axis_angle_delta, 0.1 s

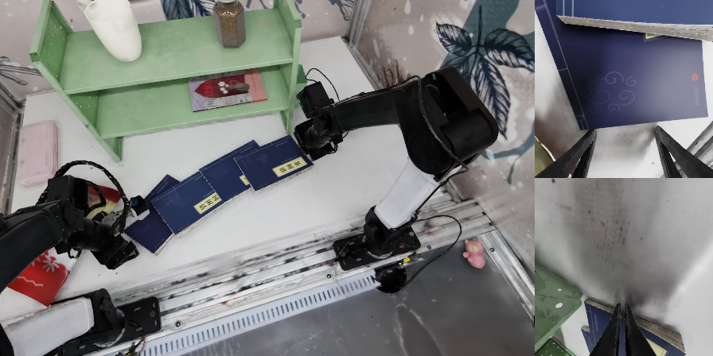R 319 -242 13, 36 7 -93, -90 -23 -37, 4. L 177 269 13, 10 -19 -98, -86 -50 0, 76. Camera -126 7 714, 47 -15 -87, -29 -96 0

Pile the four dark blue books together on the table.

right position: -1.1 2.2 0.1; rotation: 0.61 0.66 -0.45 2.1; gripper: 0.4
left position: 0.3 -0.1 0.3; rotation: -0.23 -0.11 0.97 0.6; gripper: 7.6
